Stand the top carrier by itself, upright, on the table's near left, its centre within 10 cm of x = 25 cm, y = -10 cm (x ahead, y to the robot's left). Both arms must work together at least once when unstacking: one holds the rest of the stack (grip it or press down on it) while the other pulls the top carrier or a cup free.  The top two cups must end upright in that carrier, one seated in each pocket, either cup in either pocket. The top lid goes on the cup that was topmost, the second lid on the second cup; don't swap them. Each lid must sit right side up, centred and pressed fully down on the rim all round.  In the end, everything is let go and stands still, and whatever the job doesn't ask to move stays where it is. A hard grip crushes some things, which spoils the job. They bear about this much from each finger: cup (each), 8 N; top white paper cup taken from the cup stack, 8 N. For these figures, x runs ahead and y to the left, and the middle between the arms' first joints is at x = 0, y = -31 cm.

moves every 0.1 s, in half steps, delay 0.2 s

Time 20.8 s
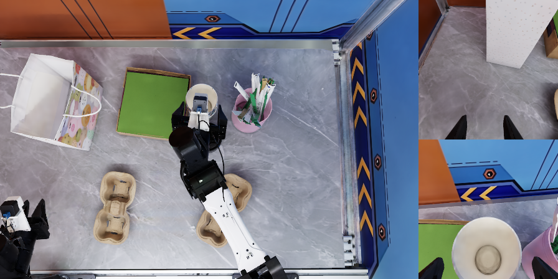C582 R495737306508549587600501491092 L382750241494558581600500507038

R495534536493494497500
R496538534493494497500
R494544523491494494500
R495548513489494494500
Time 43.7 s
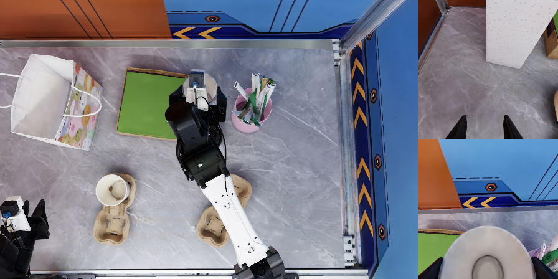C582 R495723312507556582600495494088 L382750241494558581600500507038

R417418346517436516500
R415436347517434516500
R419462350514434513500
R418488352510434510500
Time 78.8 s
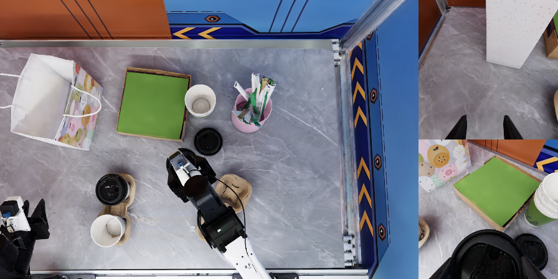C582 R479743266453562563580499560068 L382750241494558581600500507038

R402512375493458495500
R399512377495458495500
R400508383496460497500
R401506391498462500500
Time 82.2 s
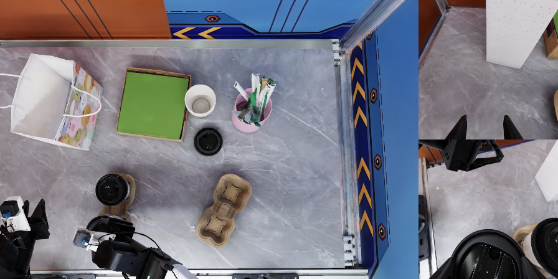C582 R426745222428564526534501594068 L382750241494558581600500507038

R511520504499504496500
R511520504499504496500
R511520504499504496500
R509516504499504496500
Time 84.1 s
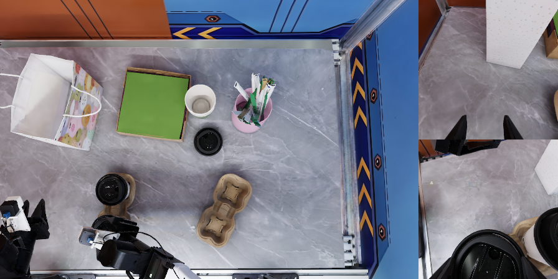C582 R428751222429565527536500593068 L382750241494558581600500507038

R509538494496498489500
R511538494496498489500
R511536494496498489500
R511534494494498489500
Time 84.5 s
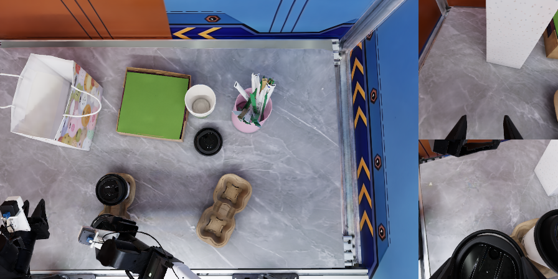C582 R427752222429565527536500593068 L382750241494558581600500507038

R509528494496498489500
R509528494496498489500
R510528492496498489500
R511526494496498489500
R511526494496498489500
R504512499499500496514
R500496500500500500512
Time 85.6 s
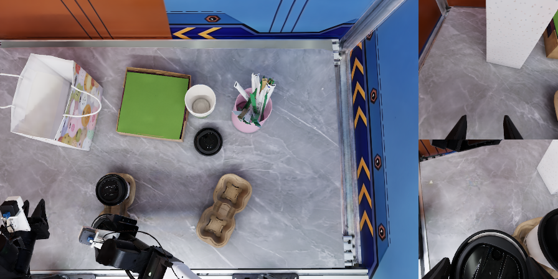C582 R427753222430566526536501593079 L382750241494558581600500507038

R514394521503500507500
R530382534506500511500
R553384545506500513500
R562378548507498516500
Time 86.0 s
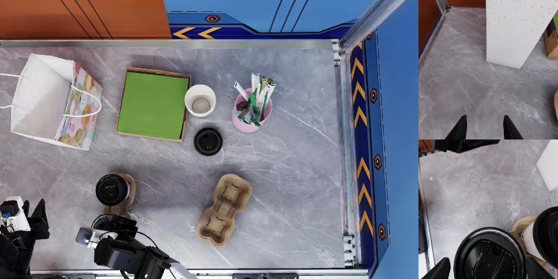C582 R429750223434571525536501593079 L382750241494558581600500507038

R544382535508496520500
R526394521510494520500
R507412505511492518500
R496424499511492518500
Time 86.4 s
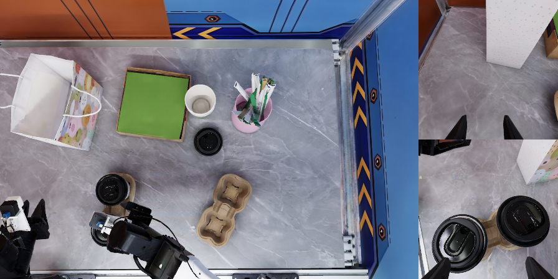C582 R439743231436572527540501592079 L382750241494558581600500507038

R492422500510494520500
R489420504510496522500
R489420504512496523500
R489418506512496523500
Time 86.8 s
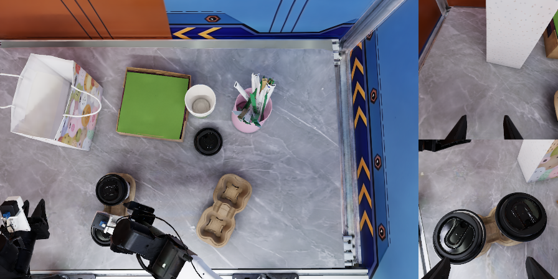C582 R441743230437573525538501593079 L382750241494558581600500507038

R489424506512498521500
R489442506509498516500
R491474504504500509500
R495500503
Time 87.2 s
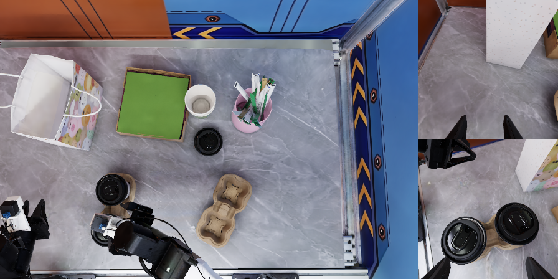C582 R440732231430566527536500593079 L382750241494558581600500507038

R498510502
R498512502
R500512502
R500512502
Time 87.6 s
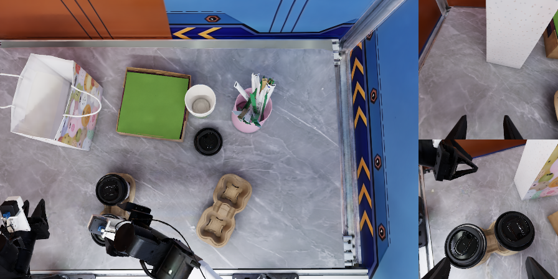C582 R439731231429565527536500593079 L382750241494558581600500507038

R500512502
R500512502
R500512500
R500510500
R502506500
R502504500
R502504500
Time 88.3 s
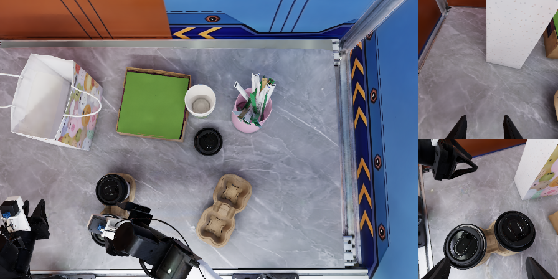C582 R439732231429565527536500593079 L382750241494558581600500507038

R502504500
R502504500
R502504500
R502504500
R502504500
R500504500
R500504500
R500504498
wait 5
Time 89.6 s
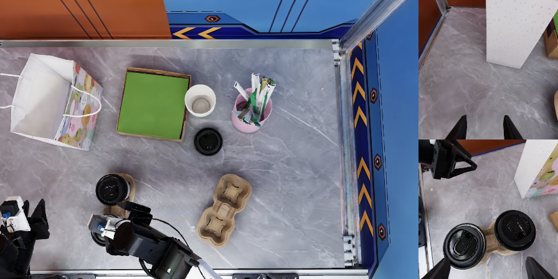C582 R439732231430566527536501593079 L382750241494558581600500507038

hold
hold
hold
hold
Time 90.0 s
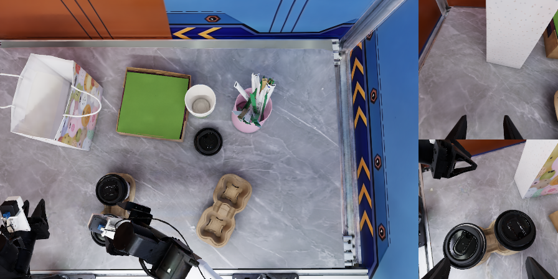C582 R439732231430566527536501593079 L382750241494558581600500507038

done
